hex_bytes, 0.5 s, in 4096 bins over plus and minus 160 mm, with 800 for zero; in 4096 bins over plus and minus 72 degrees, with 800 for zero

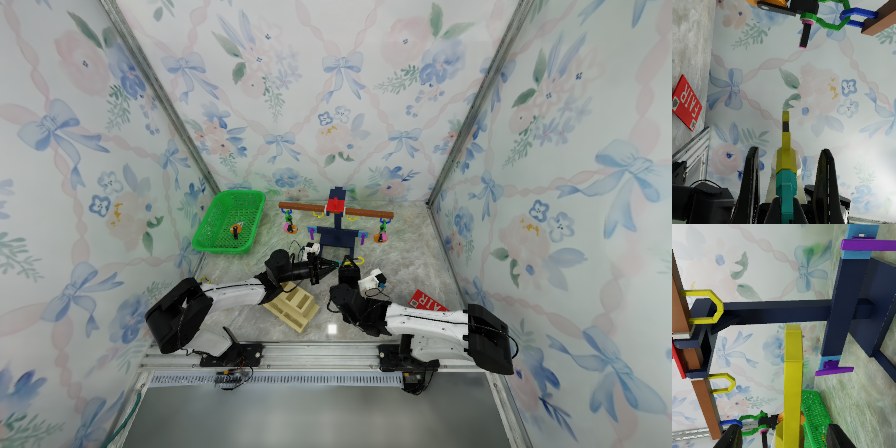R 38 666 364, -5 17 98, 2 99 -17, 45. L -4 668 358, 98 3 19, -1 -98 20, 4. Camera 898, 0 78 63, 100 0 0

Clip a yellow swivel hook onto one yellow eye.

8008008008008008008077F9803800800800800FFF
